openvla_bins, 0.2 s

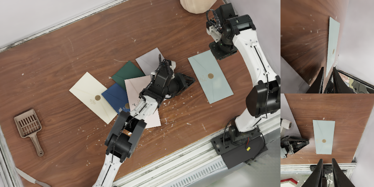R 306 -147 1334, 0 28 96, 90 -42 12, 23. L 210 -49 1449, 82 -19 54, 41 -46 -79, 23. Camera 1398, 0 -29 -96

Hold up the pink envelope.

128 128 128 128 128 128 67 126 127 122 128 127 128 68
